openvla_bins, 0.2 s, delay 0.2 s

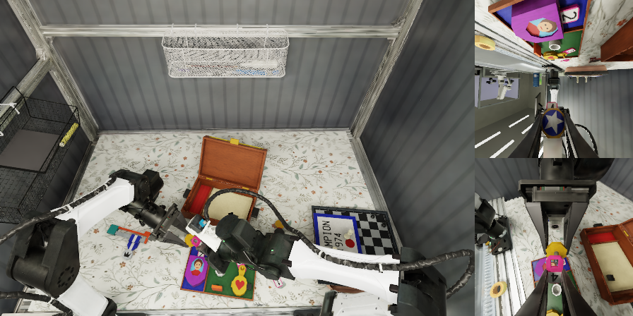R -92 231 724, -73 13 67, 42 -68 60, 21. L -135 221 748, 80 59 11, 42 -68 59, 33. Camera 882, 0 -63 -77

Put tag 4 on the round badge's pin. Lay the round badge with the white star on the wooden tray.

128 128 128 128 128 128 0 128 128 128 128 128 128 0
